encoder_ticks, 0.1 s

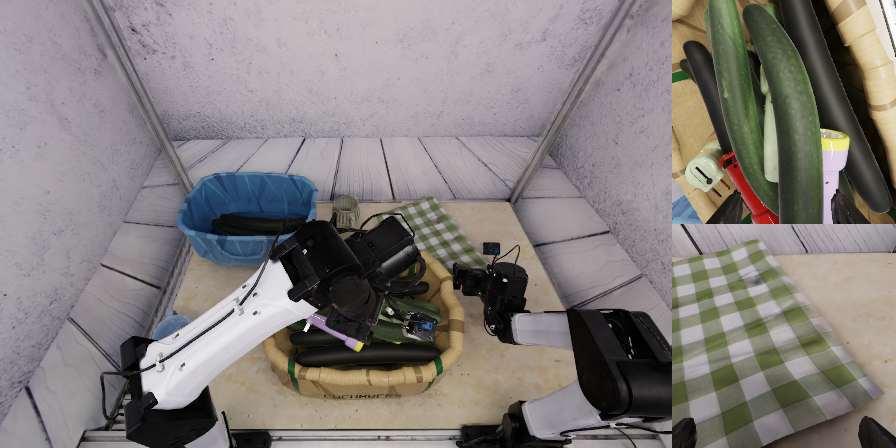R joints -3 90 24 38 -1 1, 395 -328 80, 89 -6 -44, -7 -100 -1, 88. L joints -63 99 120 -93 -5 55, 165 5 301, 21 -25 -94, -86 41 -30, 48. Camera -70 61 803, 66 -1 -75, -3 -100 -1
2011,3074,2325,2485,2041,2060,88,1332,3171,3419,987,1996,2670,48

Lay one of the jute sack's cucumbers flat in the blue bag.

2011,3074,2325,2485,2041,2060,88,1288,3204,3389,981,1924,2570,47
